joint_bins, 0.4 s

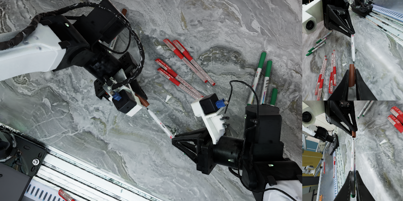R joints 26 87 32 -11 -56 -6, 178 -62 75, -16 85 -50, 63 -30 -71, 9. L joints -25 98 51 -28 51 92, 228 55 77, -19 -77 -61, -86 43 -28, 13. Camera 145 -10 746, 13 6 -99, 41 -91 0

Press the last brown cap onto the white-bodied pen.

128 128 128 128 128 128 0 128 128 128 129 128 127 0
